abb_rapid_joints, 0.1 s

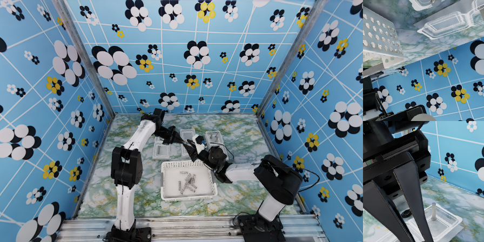R joints 40 100 38 60 -3 2, 363 3 195, 74 67 -3, 67 -74 -3, 30. L joints -19 125 113 -68 55 -81, 387 31 182, -18 -80 -57, 87 -39 29, 11. Camera -74 84 878, 66 -7 -75, -10 -99 1
T_ROB_R: MoveAbsJ [39.9,99.9,38.1,60.5,-2.5,1.8], vmax, fine, tool0;
T_ROB_R: g_MoveTo 30.3;
T_ROB_L: MoveAbsJ [-18.6,125.1,113.2,-67.7,55.0,-81.0], vmax, fine, tool0;
T_ROB_L: g_MoveTo 10.6;

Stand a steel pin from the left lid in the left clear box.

T_ROB_R: MoveAbsJ [40.1,100.4,39.7,59.4,-2.3,1.9], vmax, fine, tool0;
T_ROB_R: g_MoveTo 31.4;
T_ROB_L: g_MoveTo 0.0;
